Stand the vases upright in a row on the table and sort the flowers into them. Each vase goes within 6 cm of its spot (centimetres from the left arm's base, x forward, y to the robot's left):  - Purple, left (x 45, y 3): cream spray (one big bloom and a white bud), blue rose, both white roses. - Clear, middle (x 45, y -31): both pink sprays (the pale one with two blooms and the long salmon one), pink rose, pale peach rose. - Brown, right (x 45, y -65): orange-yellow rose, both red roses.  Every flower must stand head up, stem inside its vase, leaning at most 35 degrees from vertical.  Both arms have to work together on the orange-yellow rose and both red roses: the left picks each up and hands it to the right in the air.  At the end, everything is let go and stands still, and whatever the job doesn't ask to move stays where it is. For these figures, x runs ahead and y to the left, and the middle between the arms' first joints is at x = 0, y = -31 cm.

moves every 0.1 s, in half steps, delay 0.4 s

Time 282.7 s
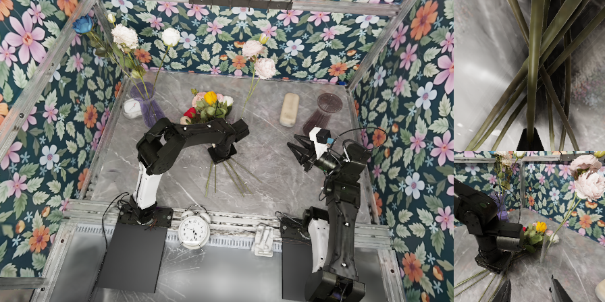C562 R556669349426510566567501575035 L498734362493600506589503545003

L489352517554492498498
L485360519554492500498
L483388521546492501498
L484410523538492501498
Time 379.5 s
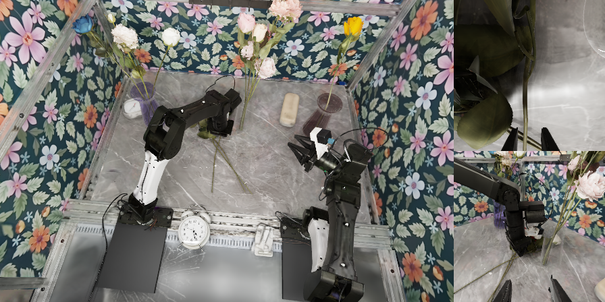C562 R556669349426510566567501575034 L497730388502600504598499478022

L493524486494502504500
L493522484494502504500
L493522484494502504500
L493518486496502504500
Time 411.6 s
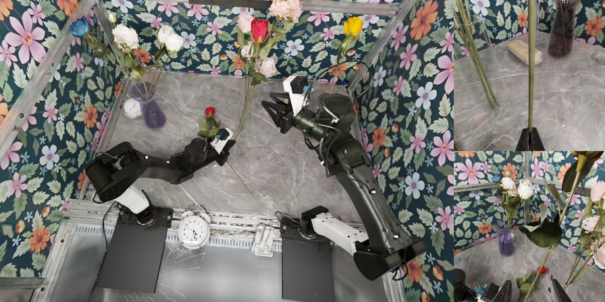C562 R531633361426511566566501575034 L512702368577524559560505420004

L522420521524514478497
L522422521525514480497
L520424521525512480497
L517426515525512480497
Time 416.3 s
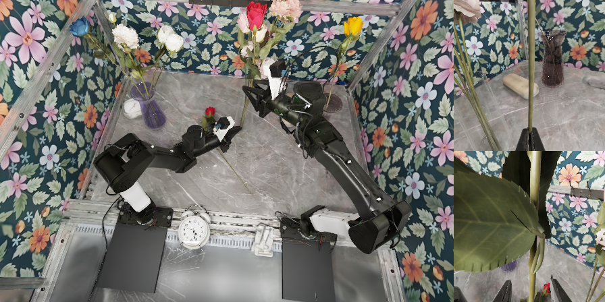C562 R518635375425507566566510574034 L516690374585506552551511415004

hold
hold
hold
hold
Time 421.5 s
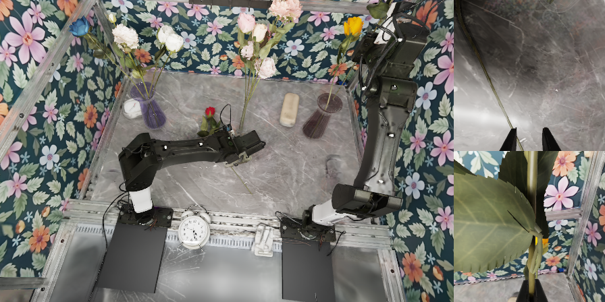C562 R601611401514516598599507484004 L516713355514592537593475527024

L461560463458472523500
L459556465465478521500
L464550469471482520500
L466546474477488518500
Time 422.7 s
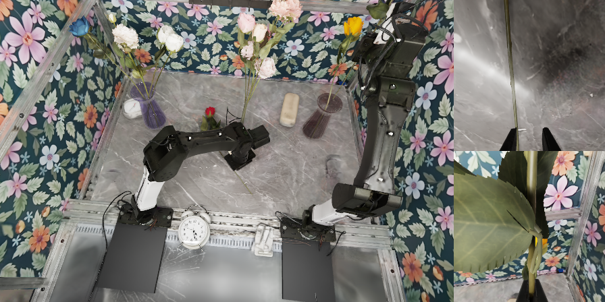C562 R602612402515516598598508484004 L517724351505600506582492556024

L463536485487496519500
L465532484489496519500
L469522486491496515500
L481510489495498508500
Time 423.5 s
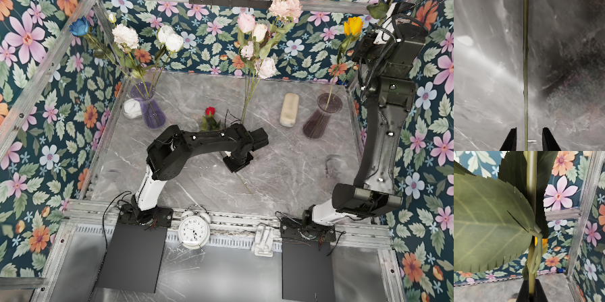C562 R602611402515516598598508484004 L513729349498600501581501558024

hold
hold
hold
hold
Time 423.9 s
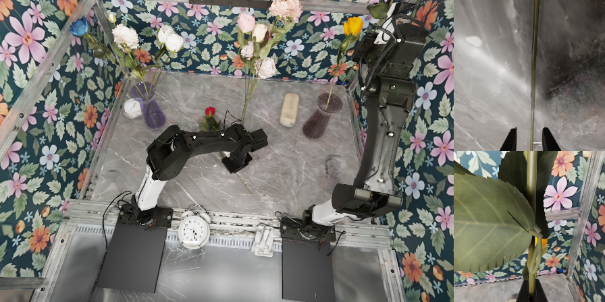C562 R601611401515516598598508484004 L513729349497600501581502559024

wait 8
R500510504
R503520508
R501546514498500498498
R501556518
R499536514506500496498
R497530512510500493498
R493524511515500491498
R493534509513500491498
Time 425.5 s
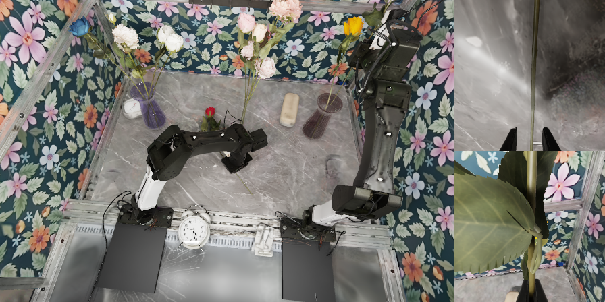C562 R602624403515524596598508483004 L513729349497600501581502559024

R491542515511498491498
R487548521509498489498
R486554523507498489498
R485524519509498489498
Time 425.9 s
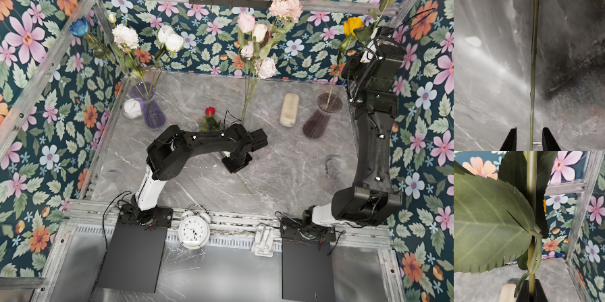C562 R603634403517524596598507481004 L513729349497600501581502559024

R487518519511498489498
R489524519513498489498
R487552521509496489498
R489534517507496489498
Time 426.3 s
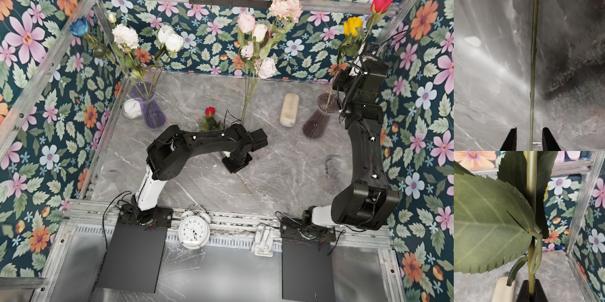C562 R602648405517528594598505481004 L513729349497600501581502559024

R489528519509496489498 L500500500
R490530523511498489498 L502502502
R489552521505498490498 L502502504
R489556519503498492498 L502510506
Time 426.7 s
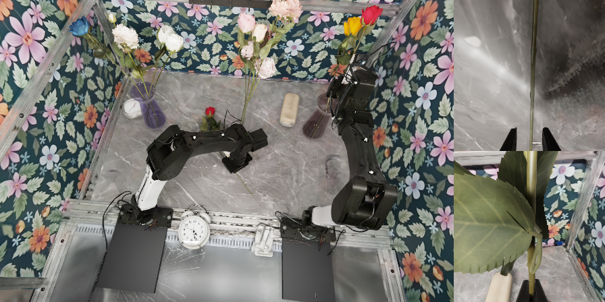C562 R602659406518529594598503481004 L513729349497600501581502559024

R493544519505496492498 L503514508
R493530517508496493498 L503520508
R493514517508496493498 L500520506
R493506517508496493498 L500526504
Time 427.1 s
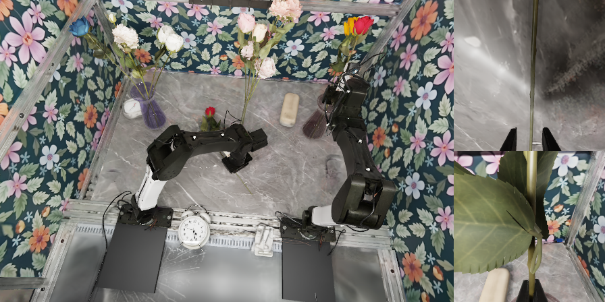C562 R602667407519528594598500480004 L513729349497600501581502559024

R493502515508496495498 L500532502
R493508513506496496498 L500538500
R493512513 L500540500
R493510513 L500538500
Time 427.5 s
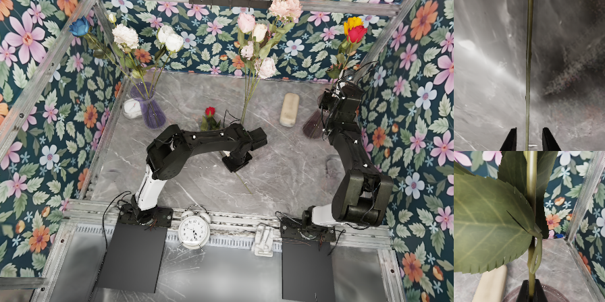C562 R602671407519527594598499481004 L513730350499600502580500559024

R493508513 L498540500
R493504513 L498540498
R493504513 L496538498
R493506513 L498534498
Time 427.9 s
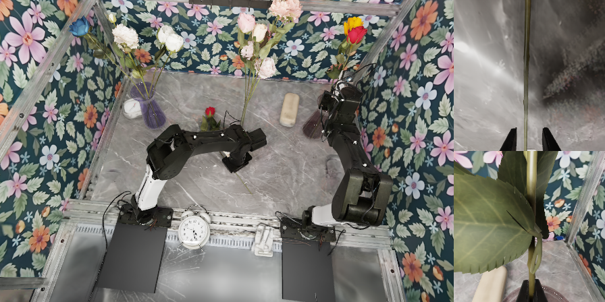C562 R602672407519525595598499481004 L514732350500600502580499559024

R493506513 L498528498
R493504511 L498526498
R492500507 L496524498498502506500
R492498503 L496524498498502506500
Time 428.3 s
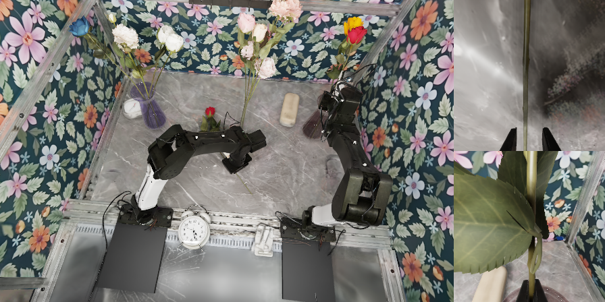C562 R602672408519525595598499481004 L514734350500600502580499559024

R494498500 L496522498
R496500500 L498512498
L498504500
hold
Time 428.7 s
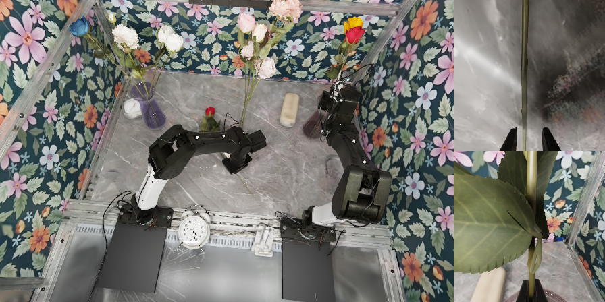C562 R602673409519524595598498481004 L514735350499600502581500559024

hold
R498502500498500500528 L500500500500500500476
R498502500498500500528 L500500500500500500476
R498502500498502500520 L498500500500500500492
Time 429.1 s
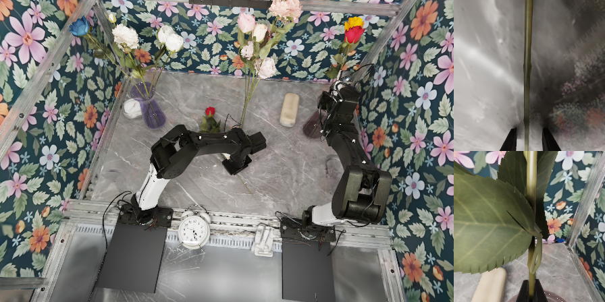C562 R601673409518524595598498482004 L513737350498600501581501559024

hold
R499500484 L498490500
R498498470 L498478500
R484490445500496500500 L498454500502500500497
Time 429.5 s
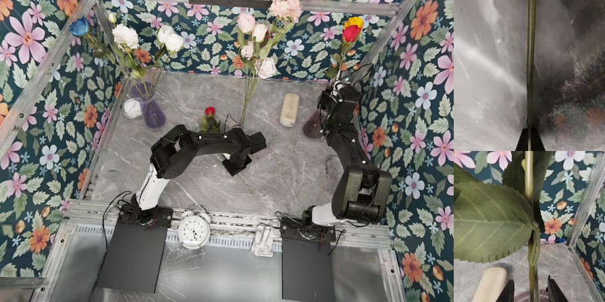C562 R601673409518524595598498482031 L513737350498600501581501559004

R469474426502492502500 L500428500504500500497
R465466432504490502500 L502420502506500498497
R452460443502482502500 L506398506516498495497
R440470452498474502500 L502384506522498492497
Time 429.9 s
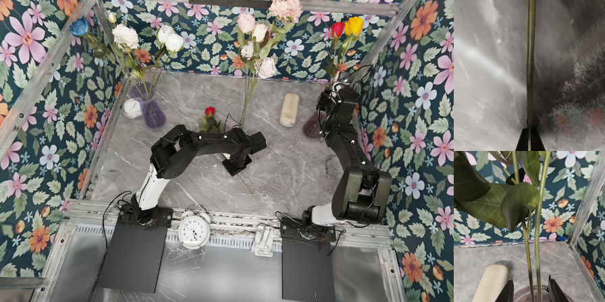C562 R599674405517525595598498483031 L513737350496600500581503559004

R430478451496470502500 L502376506527496492497
R422476449496466502500 L504372504531496490497
R420474450496464502500 L502376504533496492497
R420474452496464502500 L500380506533494492497
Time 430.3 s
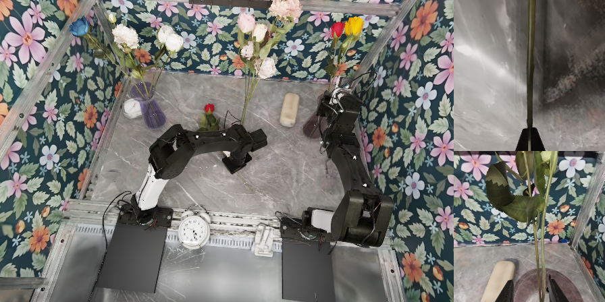C562 R592665396509520597600499491031 L513727351497600505581500559004

R443484464496474502500 L498406506527494492497
R443476464498474502500 L496422506522494492497
R439466462500472502500 L496432506520494495497
R427454455502468502500 L501432508520496493497
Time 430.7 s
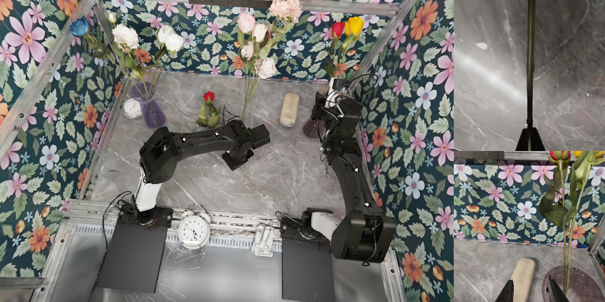C562 R582661390494519598600500506031 L514715351500599516581491558004

R445454464504474502500 L504438506517496491497
R445448462504474502500 L504444506513496491497
R441450460504472502500 L502452504511496491497
R426446453504468502500 L504454504511498491497
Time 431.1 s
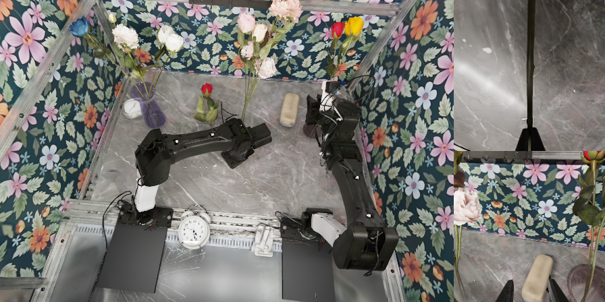C562 R573659386481521596598501520031 L513709351499598522581488558004

R447454462504476500500 L504458504509498491497
R447454460504476500500 L504458504509498491497
R445454458502474502500 L504462504507498491497
R430448451504468502500 L504472502506498494497
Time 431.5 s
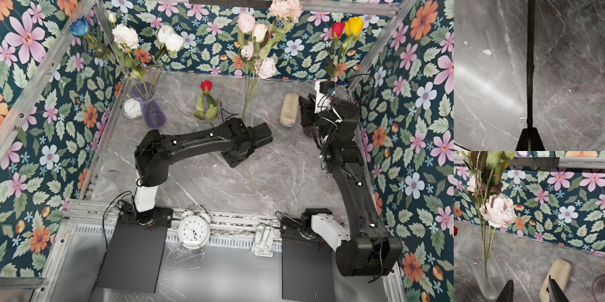C562 R563654381467518593594502533031 L513707351499597524580486558004

R451454459504476502500 L502490500
R449452458504476502500
R445454456504474502500 L500506500
R432448449504468502500 L500506500
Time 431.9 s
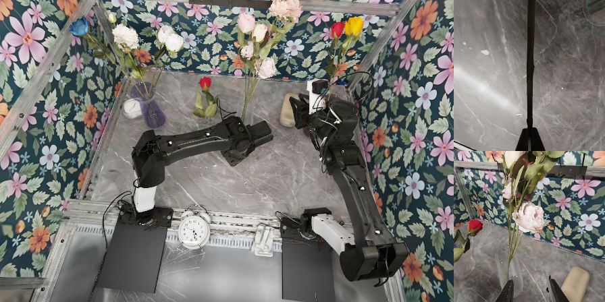C562 R553648375453516587588502547031 L513702352503596528579481558004

R453456459504476502500 L500506500
R459462465502480502500 L500506500
R462468469502482500500 L500506500
R460468467500480500500 L500506500
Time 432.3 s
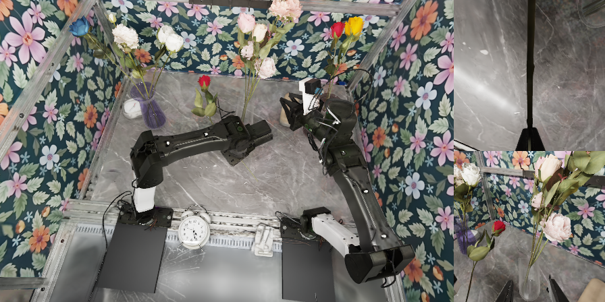C562 R543642370441514580581502559031 L514702352503596528579480558004

R466468470502482500500 L500506500
R474474476500486500500 L500506500
R478480479500488500500 L500506500
R483482483500490500500 L500504500
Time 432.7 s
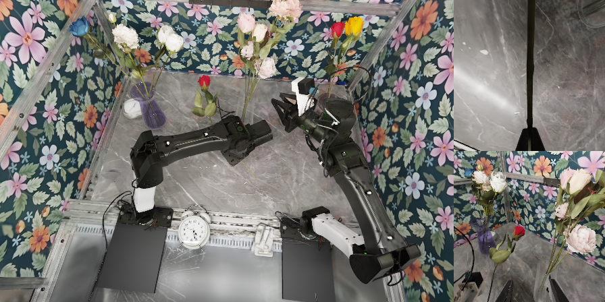C562 R537638366434512574575502566031 L514702352503596528579480558004

R485482483500492500500 L500504500
R485480483500492500500 L500504500
R485478483502492500500 L500504500
R487478485502492500500 L500504500
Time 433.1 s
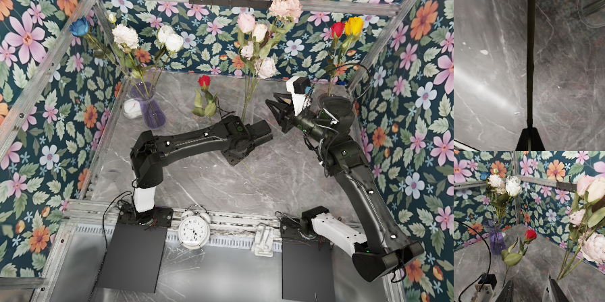C562 R534636364430512570571502571031 L514702352503596528579480558004

R491484487500494500500 L500504500
R495486490 L500504500
R499488490 L500504500
R499488492 L500504500
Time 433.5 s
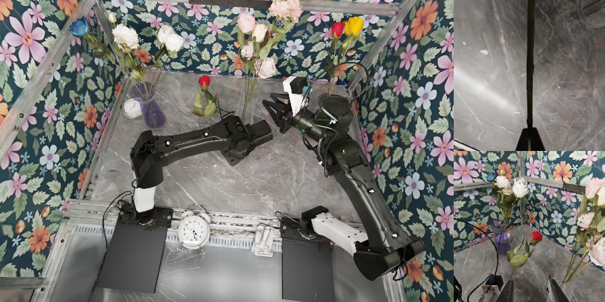C562 R531635362427511568568502573031 L514702352503596528579480558004

R499486492
R499486492
R499488492
R500496496
hold
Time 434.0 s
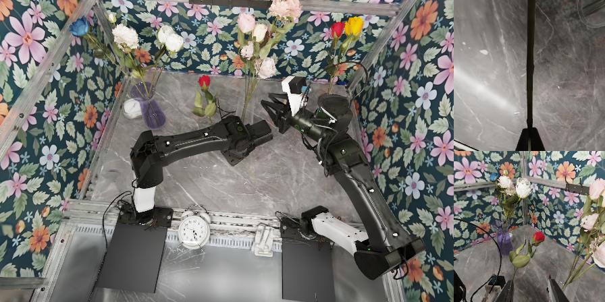C562 R530634362427512567567502574031 L514702352503596528579480558004

hold
hold
hold
hold
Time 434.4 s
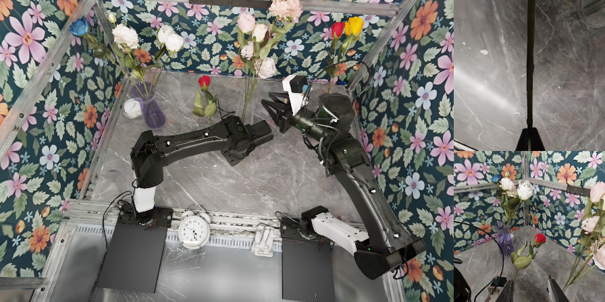C562 R530633361426512566567502574031 L514702352503596528579481558004

L495500492504504500497
L489500485508508499497
L476494468520518499497
L471474458534526494497
L469456458543532487497
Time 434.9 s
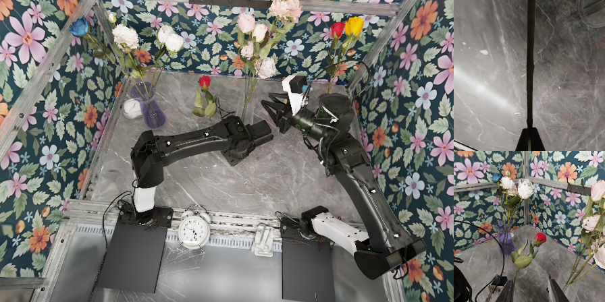C562 R530633361426512566567502574031 L513703351502596528579481558004

L473450466549534484497
L478456479551534484497
L481460487553534488497
L486460497553534488497
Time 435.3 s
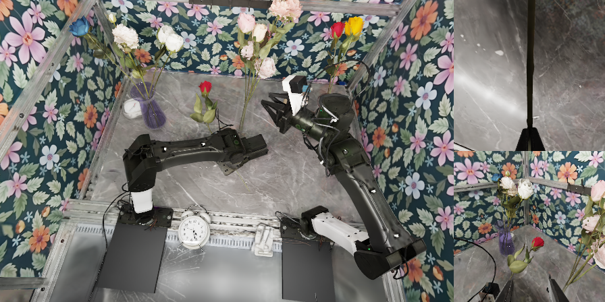C562 R530633361426512566567502574031 L507707343502594534586480548004

L490456503553534488497
L497452510553534486497
L501448514553536486497
L505444520553536486497
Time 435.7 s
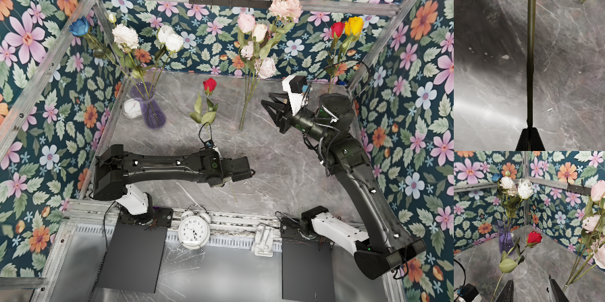C562 R530633361426512566567502574031 L500705336513585551592471525004

L510442523553536488497
L516436529555536488497
L522434532555536488497
L527428538555536486497
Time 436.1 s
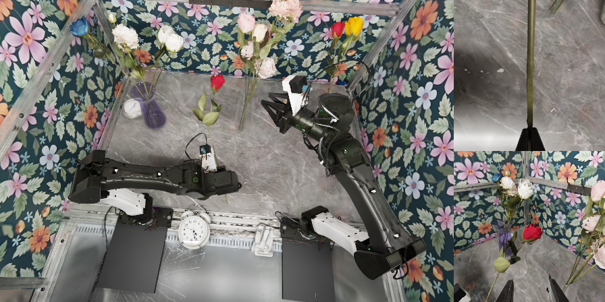C562 R530633361426512566567502574031 L497704336526573563594466500004

L531420544553536484497
L536412554553536484497
L544406553553540482497
L554402550553544482497
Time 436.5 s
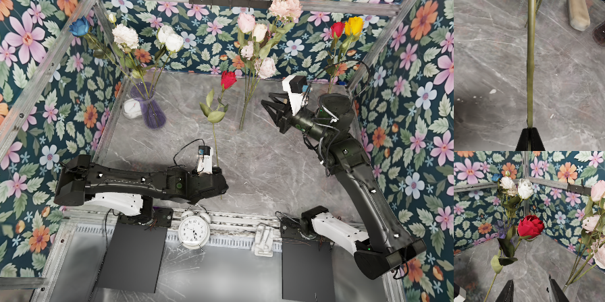C562 R530633361426512566567502574031 L497702338541559570591468474004

L560396550553548482497
L568384551553550480497
L572378553555552480497
L578374553557552480497
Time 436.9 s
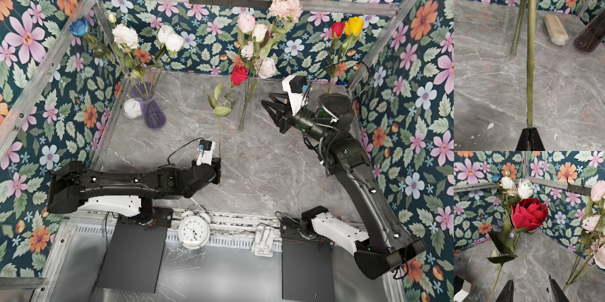C562 R530633361426512566567502574031 L498698347551544574586475455004

L582360552559554478497
L570360531550544474497
L568344531552542472497
L551364512542532473497
